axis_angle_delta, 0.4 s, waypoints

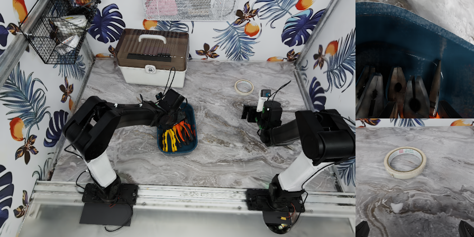R 392 -281 57, 89 -1 -46, -1 -100 -1, 94. L 322 72 48, 49 -23 -84, 36 -82 44, 41. Camera -183 35 834, 54 3 -84, 4 -100 -1

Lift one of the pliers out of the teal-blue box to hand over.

left position: 0.1 0.1 0.5; rotation: 0.46 -0.29 0.84 0.3; gripper: 0.0
